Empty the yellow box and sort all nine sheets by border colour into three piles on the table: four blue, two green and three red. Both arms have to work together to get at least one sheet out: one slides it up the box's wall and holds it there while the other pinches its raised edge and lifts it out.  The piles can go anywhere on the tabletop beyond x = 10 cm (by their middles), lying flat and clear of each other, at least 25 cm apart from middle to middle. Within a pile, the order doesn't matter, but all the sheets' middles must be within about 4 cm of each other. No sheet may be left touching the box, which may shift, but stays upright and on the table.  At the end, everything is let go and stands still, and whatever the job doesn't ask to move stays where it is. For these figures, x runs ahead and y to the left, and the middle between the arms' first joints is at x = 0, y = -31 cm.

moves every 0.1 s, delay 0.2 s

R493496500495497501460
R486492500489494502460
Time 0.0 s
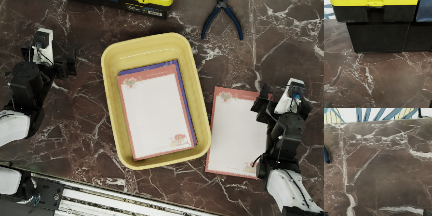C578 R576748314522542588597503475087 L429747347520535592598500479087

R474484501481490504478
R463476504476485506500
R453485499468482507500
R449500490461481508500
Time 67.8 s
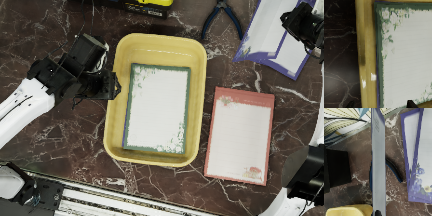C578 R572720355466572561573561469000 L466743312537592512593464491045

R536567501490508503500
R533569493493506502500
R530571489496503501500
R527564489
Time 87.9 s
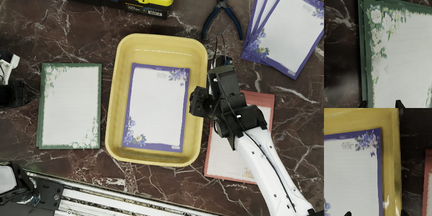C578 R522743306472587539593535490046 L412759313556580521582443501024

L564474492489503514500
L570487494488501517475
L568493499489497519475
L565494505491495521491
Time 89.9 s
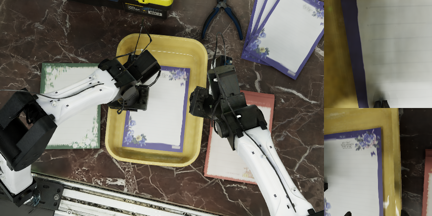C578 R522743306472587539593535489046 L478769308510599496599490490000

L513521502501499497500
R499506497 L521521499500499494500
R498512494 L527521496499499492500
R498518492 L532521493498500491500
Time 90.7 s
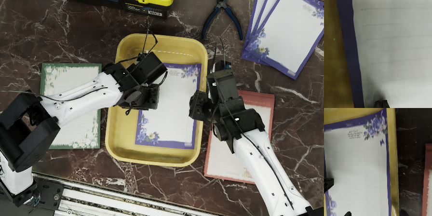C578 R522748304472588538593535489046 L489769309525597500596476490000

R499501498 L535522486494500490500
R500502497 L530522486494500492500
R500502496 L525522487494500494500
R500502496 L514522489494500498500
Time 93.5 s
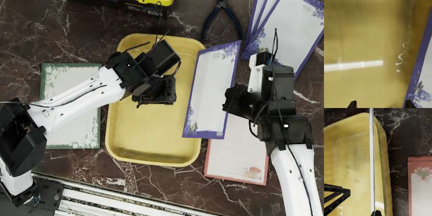C578 R538725306460578548584552486000 L498747308536593497593464492043

R491495491498492506500 L441481502505501498500
R492496495499494504500 L457484502505502497500
R494495498500495503500 L478488501503504497500
R495495499500496503500 L490492499502504498500
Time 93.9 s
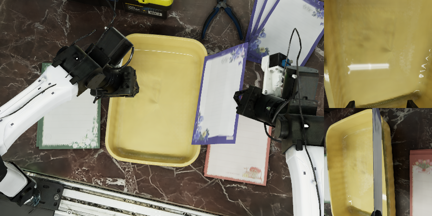C578 R540721303452576544581558487000 L475739311535594502594465496045

R496495500500497503500 L496495498501503499500
R498498501 L497496497
L497495498
L497495498
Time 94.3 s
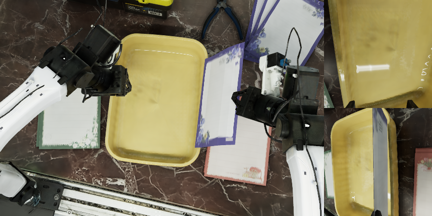C578 R539720302449575543579560490000 L472738312536593503593464494045

L497495499
L497496499
L498498500
hold
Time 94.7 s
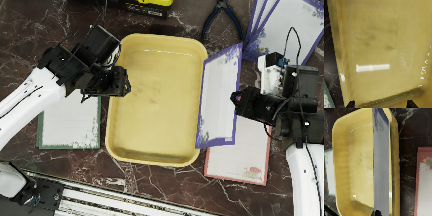C578 R538720302448574542579561491000 L472737311537593503593463492045

hold
hold
hold
hold
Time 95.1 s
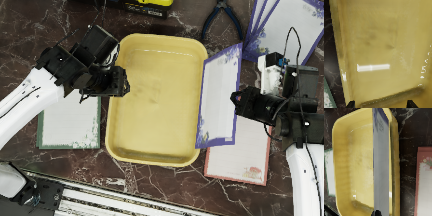C578 R538720302448574542579561491000 L472737311537593503593463492045

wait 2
R508500511500502499500
R514501521500504499500
R526503539500507499500
R533506549501508499500
R539507560502510499500
R542506565502510499500
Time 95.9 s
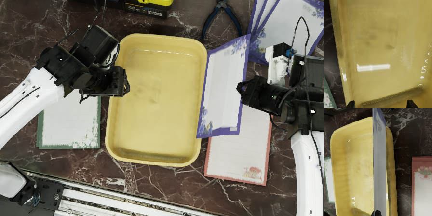C578 R544720310450575544578561486000 L472737311537593503593463492045

R543505567503511499500
R544504568502512499500
R544506566501513499500
R544507566500513499500
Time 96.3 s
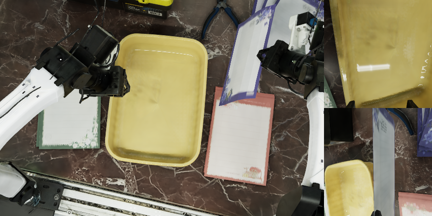C578 R557722332455574550577561479000 L472737311537593503593463492045

R544511561499513499500
R544516557497513500500
R541530539495511500500
R539542523494509501500
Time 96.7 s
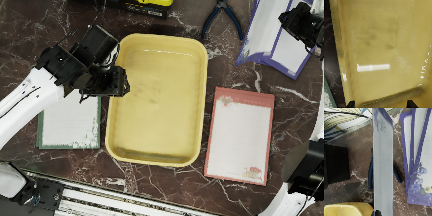C578 R572723356462571559575561474000 L472737311537593503593463492045

R532556500492506502500
R529558492493503501500
R525559490496501500500
R523555491
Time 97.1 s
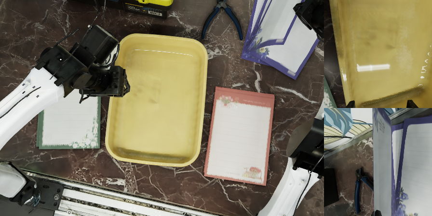C578 R584734363466573559571561465000 L472737311537593503593463492045

R521552493502498499500
R521548494503497499500
R521545495503497499500
R521547494503497500500
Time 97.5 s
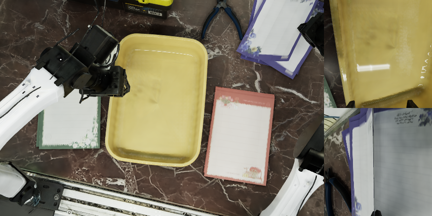C578 R592751358467576556570559460000 L472737311537593503593463492045

R516546492501497500500
R512542492500497501500
R506528495500497500522
R501518497501497500522
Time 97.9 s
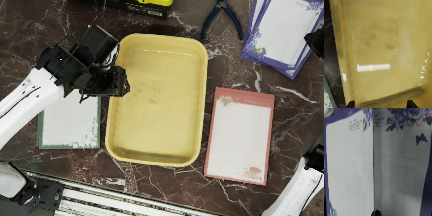C578 R600762356467575557570560462000 L472737311537593503593463492045

R504504493500497501524
R509496490500498501509
R506478485498498500505
R499460484497499497500
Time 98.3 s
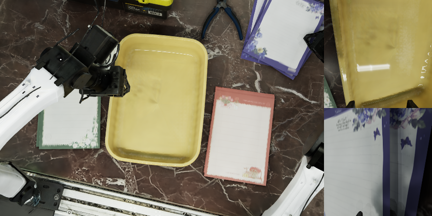C578 R602765355467575558571560464028 L472737311537593503593463492045

R488449485497498496500
R484439487498498494500
R487449492500498494500
R489468496500498495500
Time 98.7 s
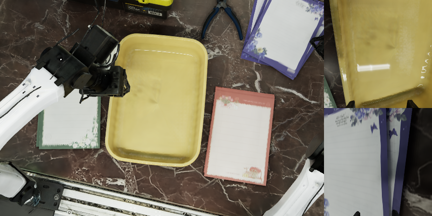C578 R605759351467577555571558461030 L472737311537593503593464492045

R492488495498499497500
R494498495497499498500
R495498496498499498500
R495497497
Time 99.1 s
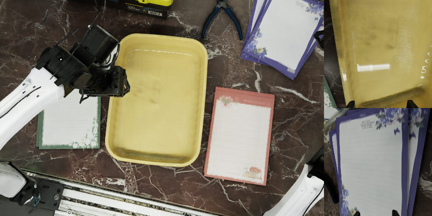C578 R603749350469577556573557462030 L472737311537593503593464492045

R495496498
R496496499
R497495499
R499496498
